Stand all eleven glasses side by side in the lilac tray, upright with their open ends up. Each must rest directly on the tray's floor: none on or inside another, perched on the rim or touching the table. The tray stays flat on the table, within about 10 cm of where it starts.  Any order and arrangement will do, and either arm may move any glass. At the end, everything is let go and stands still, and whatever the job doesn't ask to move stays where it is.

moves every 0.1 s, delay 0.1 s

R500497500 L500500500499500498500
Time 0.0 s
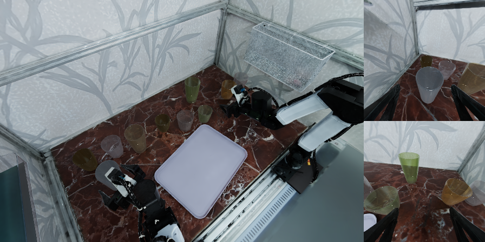C553 R557662406443531576577488563096 L441647302416519551552500585095

R500493501499501499500 L500500500498501497500
R501487504497502498500 L500498501495503492500
R502479507496504498500 L500493502494504489500
R503474516493507498500 L500491504492505485500
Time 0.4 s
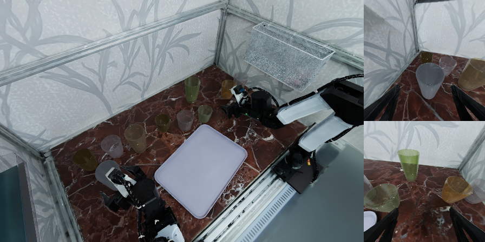C553 R557661406444535575577488563096 L441647302418526551553501585095

R507479520489510496500 L502499502488506481500
R513489527482513492500 L504509501483508475500
R518496529477516489500 L506514499480509472500
R522502530473518488500 L508514499478510470500
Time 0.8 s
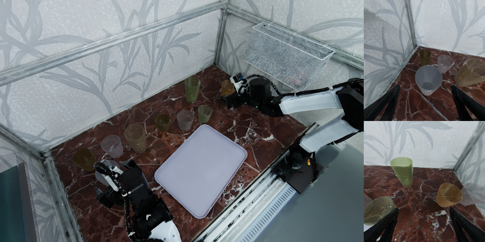C553 R558652415453544576582492556096 L439643303426544551557500582095

R524511529469519487500 L511518498476511468500
R527522526466518487500 L513519496476510470500
R529525523466517488500 L515517494478509473500
R526526517471514491500 L515515493483508480500
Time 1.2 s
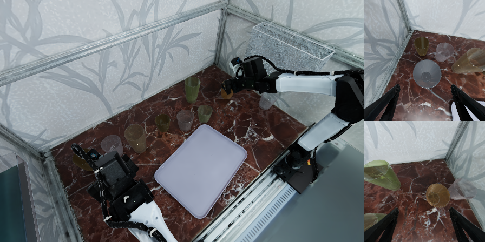C553 R563651428471566569591496541096 L439645305446571544563500577095

R521527512475511493500 L513512492487506485500
R515526503481507496500 L510508493491504491500
R509522499487505498500 L506503496495503494500
R505512497492503499500 L503499498498502497500
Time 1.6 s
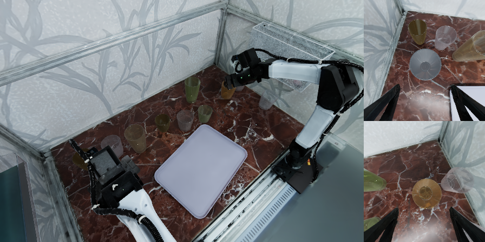C553 R569658433482580558594497533096 L442649303456582538567501575095

R501504499496502500500 L501497499
L500496500
L499496500
R499499502 L499496501
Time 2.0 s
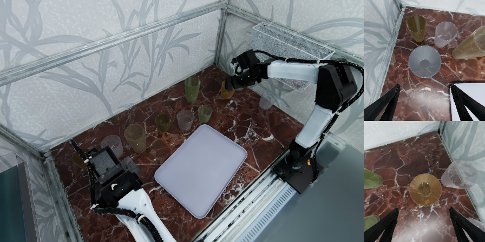C553 R569659432483581556595497532096 L442648303458582538567500574095

R499499502 L499498501
R499499502
hold
hold
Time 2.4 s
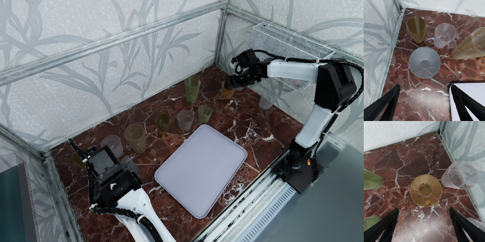C553 R569659432483582555595498532096 L442648303458582538568500574095

hold
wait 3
R500507503
R500513505
R498524513
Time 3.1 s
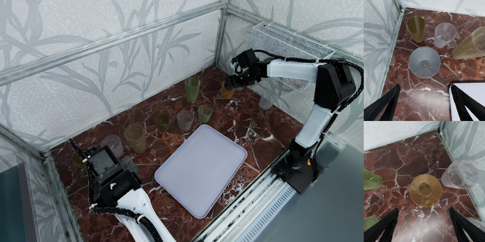C553 R569660433484582555595498531096 L442648303458582538568500574095

R497532519
R494532524
R492527527
R490512525503498502500
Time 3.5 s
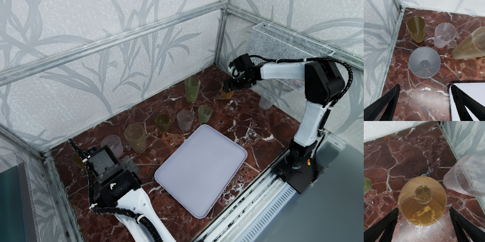C553 R569672438486584552596498529096 L442648303458582538568500574095

R489499523504497502500
R492492516505497502500
R494493509504497501500
R497498503502498500495
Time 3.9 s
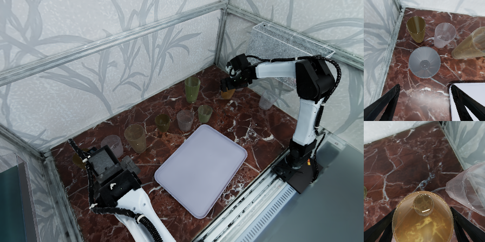C553 R567672443484583554595500530096 L442648303458582538568500574095

R498499502502498500495
R498499502502498500493
R498499502502498500493
R498500501501498500493
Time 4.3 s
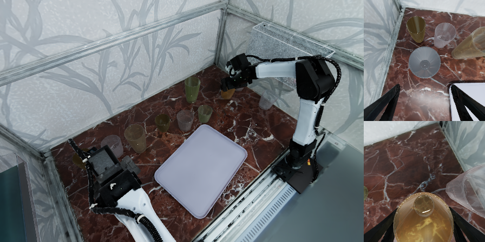C553 R566672443483582554595500530086 L442648303458582538568500574095

R499501501501499500493
R500501500500499500493
R500501500500500500493
R500501500500500500495
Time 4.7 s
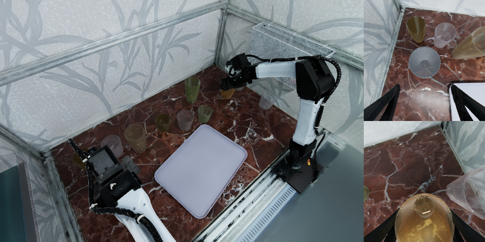C553 R566672444482582554595499532082 L442648303458582538568500574095

R500501500500500500495
R500501500500500500506
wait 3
R500494497
R499487494
R497475486
R495462478500499500500
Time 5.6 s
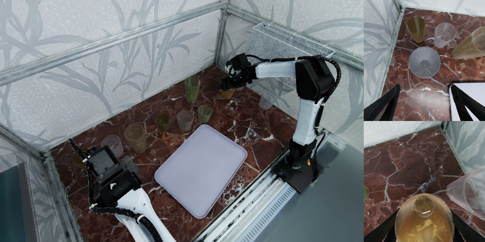C553 R566672444482582554595499532082 L442648303458582538568500574095

R495454460500495500500
R492447446502491501500
R493452433502486501500
R495465426501482500500
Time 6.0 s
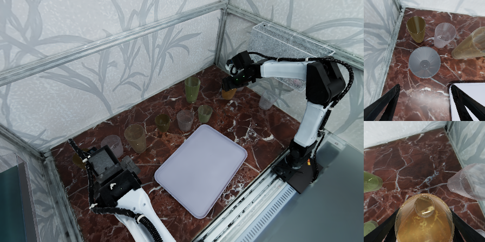C553 R564661431478582553592499539082 L442648303458582538568500574095

R497479424500478499500
R497486423499475499500
R496488423499472500500
R495488423500470500500
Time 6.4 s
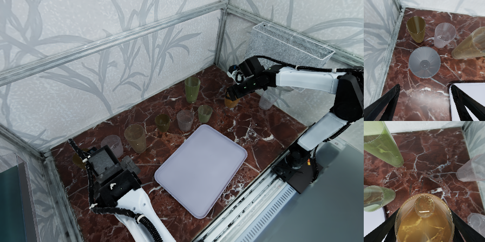C553 R563657408468582546581499559082 L442648303458582538568500574095

R494489422500469501500
R495492421500468500500
R497494421500469500500
R499497421500470500500
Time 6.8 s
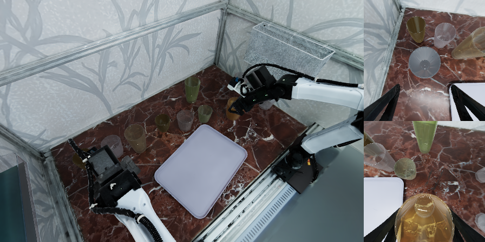C553 R561655385454582535559499581082 L442648303458582538568500574095

R500501421499472500500
R501504422499474499500
R502510428498479499500
R504515434498483499500
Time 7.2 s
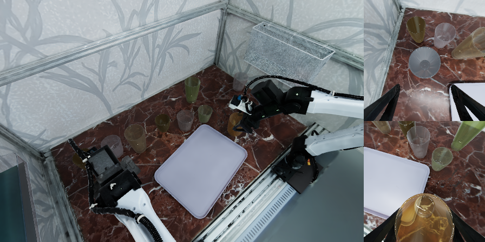C553 R558656360445581519531499595082 L442648303458582538568500574095

R506519452499490499500
R505519466500496500500
R502513483
R499507492501502503500
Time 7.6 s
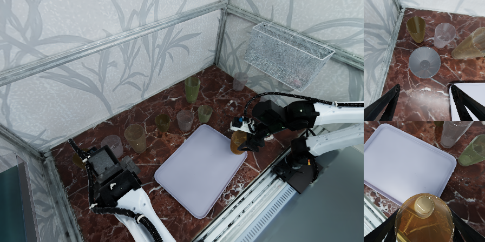C553 R560665345447584510518499598082 L442648303458582538568500574095

R497499499501503505500
R497495501501503505500
R497494500500502504500
R498493499500501504500
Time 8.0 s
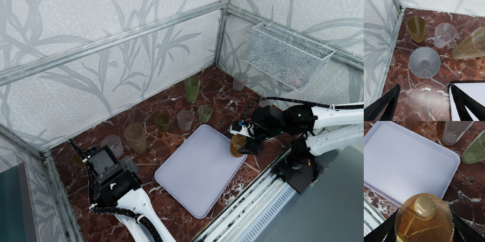C553 R560666345446584511519499598082 L442648303458582538568500574095

R499493499500501503500
R499494499500501503500
R500495499
R500497499
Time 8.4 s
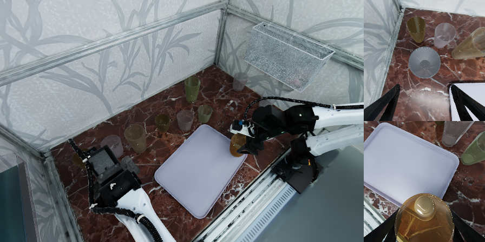C553 R560665345445582511520500598082 L442648303458582538568500574095

hold
hold
hold
hold
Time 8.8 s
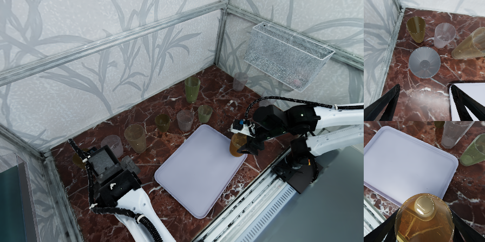C553 R560664345444582512520500598082 L442648303458582538568500574095

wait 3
R500503499 L499506501
R500507499 L497511502
R501511498 L492523506
R501513498 L488534508
R499510498 L484539511
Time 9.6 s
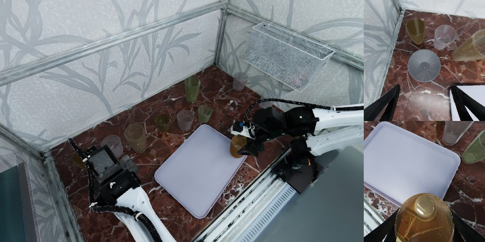C553 R561668344445583511520500598082 L440652305458582539568500574095

R498507500 L480536514
R497502501 L479526517
R497500501 L479519518
R498500501 L483510515
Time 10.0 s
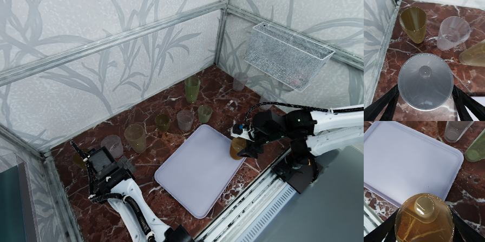C553 R561670344444582512520500598082 L434663310459584536567500574095

L485502513502500503500
L489495509503500503500
L493495505502500502500
R500501501500500499514 L496498502501500501495
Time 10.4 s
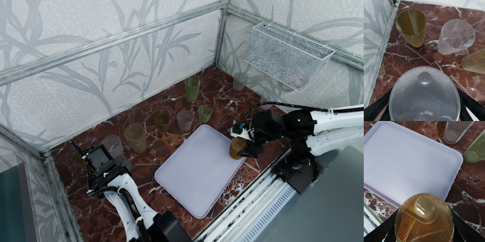C553 R560669344444582512520500598082 L431664313458582538567500574095

R500501501500500499513 L497500500500500501495
R500501500500500499509 L498500500500500500493
L498501499500500500493
L499501499499500500493
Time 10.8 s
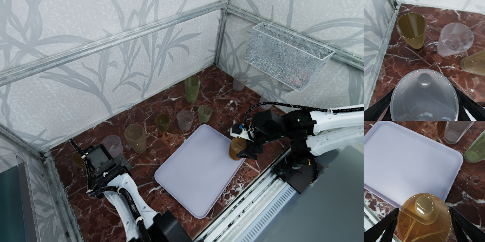C553 R560670344444582512520500598094 L431663313458582538567500574086

L499500500499501500493
L500500500500501500493
L500500500500501500493
L501500500500500500495
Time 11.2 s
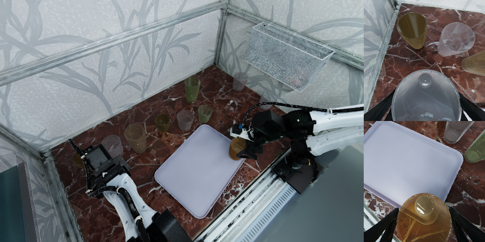C553 R560670344444582512520500598094 L430664313458582538567500574082

L501500500500500500495
L501500500500500500506
hold
R501492500
R500484500
